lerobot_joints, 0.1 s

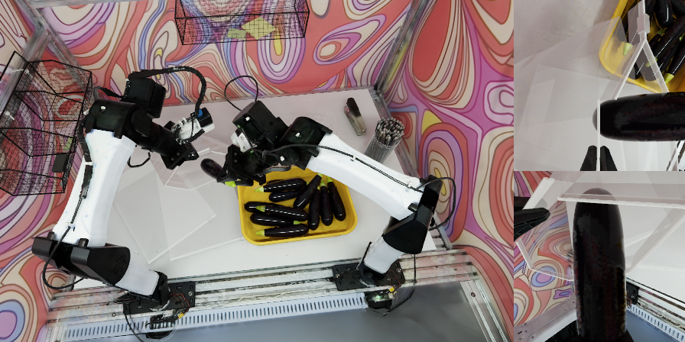R joints 52 96 102 -57 -24 64, 210 74 286, 3 71 -70, -5 -70 -71, 20. L joints -18 91 107 -87 21 44, 288 150 287, 19 -43 -88, -91 -42 1, 1. Camera -114 14 865, 50 -3 -86, -10 -99 -3
{"right_j1.pos": 51.9, "right_j2.pos": 95.7, "right_j3.pos": 101.9, "right_j4.pos": -57.0, "right_j5.pos": -24.3, "right_j6.pos": 63.8, "right_grip.pos": 23, "left_j1.pos": -18.2, "left_j2.pos": 90.6, "left_j3.pos": 107.5, "left_j4.pos": -86.7, "left_j5.pos": 20.8, "left_j6.pos": 43.8, "left_grip.pos": 1}

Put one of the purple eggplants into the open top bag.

{"right_j1.pos": 50.6, "right_j2.pos": 98.7, "right_j3.pos": 102.0, "right_j4.pos": -51.4, "right_j5.pos": -26.3, "right_j6.pos": 62.4, "right_grip.pos": 10, "left_j1.pos": -18.2, "left_j2.pos": 90.6, "left_j3.pos": 107.5, "left_j4.pos": -86.7, "left_j5.pos": 20.8, "left_j6.pos": 43.8, "left_grip.pos": 0}
